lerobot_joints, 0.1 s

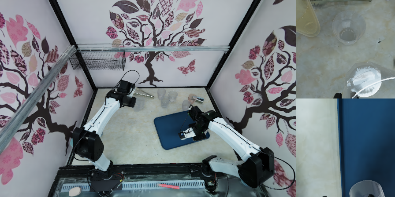R joints 22 70 56 -75 0 -81, 174 -235 128, 2 1 -100, 98 21 2, 37. L joints -21 93 88 -51 1 0, 391 165 223, 52 -19 -83, -34 -94 0, 8. Camera -132 69 878, 64 -2 -76, -3 -100 1
{"right_j1.pos": 22.2, "right_j2.pos": 69.9, "right_j3.pos": 56.4, "right_j4.pos": -75.2, "right_j5.pos": 0.1, "right_j6.pos": -80.5, "right_grip.pos": 41, "left_j1.pos": -20.9, "left_j2.pos": 92.9, "left_j3.pos": 87.6, "left_j4.pos": -50.9, "left_j5.pos": 1.2, "left_j6.pos": 0.5, "left_grip.pos": 9}

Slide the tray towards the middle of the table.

{"right_j1.pos": 22.0, "right_j2.pos": 69.4, "right_j3.pos": 56.1, "right_j4.pos": -76.6, "right_j5.pos": 0.1, "right_j6.pos": -80.6, "right_grip.pos": 40, "left_j1.pos": -21.0, "left_j2.pos": 93.3, "left_j3.pos": 88.0, "left_j4.pos": -50.8, "left_j5.pos": 0.9, "left_j6.pos": 0.5, "left_grip.pos": 0}
